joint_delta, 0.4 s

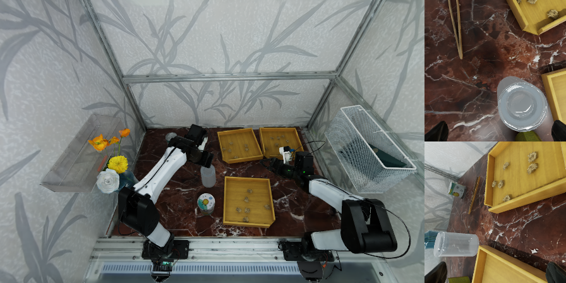R joints 4 80 38 7 -40 34, 352 -172 133, 58 68 -45, 14 -62 -77, 93. L joints -24 90 86 -60 -3 -5, 342 160 200, 40 -12 -91, -31 -95 -2, 93. Camera -125 69 888, 64 4 -76, 2 -100 -3

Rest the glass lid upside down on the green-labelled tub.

R519556505689337755500 L468645686296526578500
